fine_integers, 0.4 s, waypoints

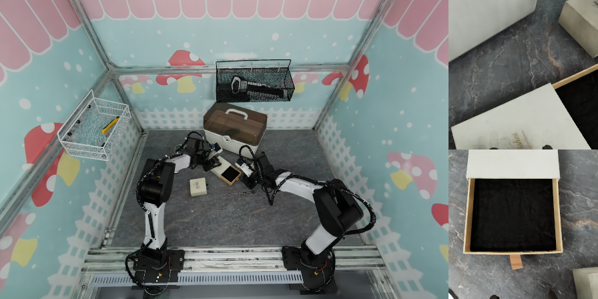R 344 -63 68, 43 47 -77, 74 -67 0, 27. L 449 68 55, 26 -76 -60, -93 -37 7, 26. Camera -124 46 887, 62 -1 -78, -1 -100 1
34437,-6283,6777,-24887,-11045,-8994,2660,44927,6778,5495,20144,-13118,9502,2588

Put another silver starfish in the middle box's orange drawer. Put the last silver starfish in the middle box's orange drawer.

30641,-11569,7829,-29735,-6298,-4759,2808,29019,8441,8278,22914,-15964,5688,2662
